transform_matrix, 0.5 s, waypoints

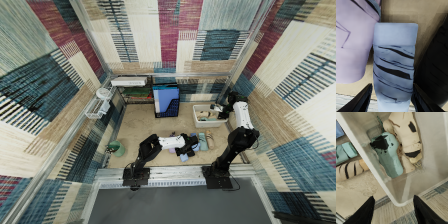R 383 -385 219, 26 7 -96, 89 -41 21, 63. L 141 -58 35, 0 -2 -100, 30 -95 2, 64. Camera -112 59 889, 63 -1 -78, -2 -100 -1
right matrix: 0.379 0.888 0.260 0.383 0.909 -0.409 0.074 -0.385 0.173 0.208 -0.963 0.219; gripper: 0.063
left matrix: 0.953 0.304 0.002 0.141 0.304 -0.952 -0.016 -0.058 -0.003 0.016 -1.000 0.035; gripper: 0.064

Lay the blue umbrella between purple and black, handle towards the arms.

right matrix: 0.763 0.626 0.161 0.327 0.629 -0.776 0.036 -0.364 0.147 0.073 -0.986 0.200
left matrix: 0.950 0.313 -0.013 0.140 0.313 -0.950 0.008 -0.056 -0.010 -0.012 -1.000 0.021; gripper: 0.063
